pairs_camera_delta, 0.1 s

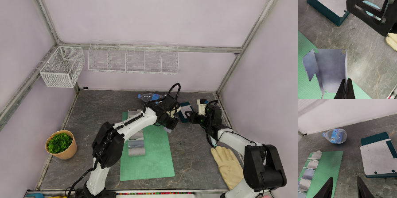R 246 90 911, -48 -26 84, 84 16 53, 40. L 134 147 837, 47 42 78, 73 32 -61, 1. Camera 881, 6 -66 -75

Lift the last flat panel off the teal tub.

R: position x=+10 y=-5 z=+39 rotation rx=-4.0 ry=+4.9 rz=-6.0 grip=+1 | L: position x=-1 y=+0 z=-3 rotation rx=+10.2 ry=+8.3 rz=+16.7 grip=-1
